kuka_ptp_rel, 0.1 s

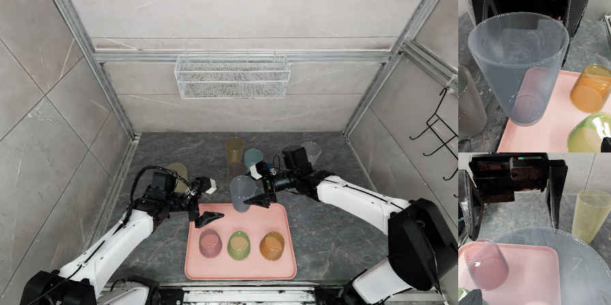R joints 27 95 60 -6 -62 -38, 288 7 205, -8 95 -31, 100 8 -1, 81. L joints -13 70 39 -14 56 40, 254 102 191, 20 -90 -38, -98 -22 0, 92. Camera -46 64 800, 64 0 -77, 0 -100 0

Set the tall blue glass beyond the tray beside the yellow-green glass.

R: PTP_REL {A1 0.02, A2 0.04, A3 0.11, A4 -0.20, A5 -0.10, A6 -0.16}
R: GRIP(39.6)
L: GRIP(92.3)
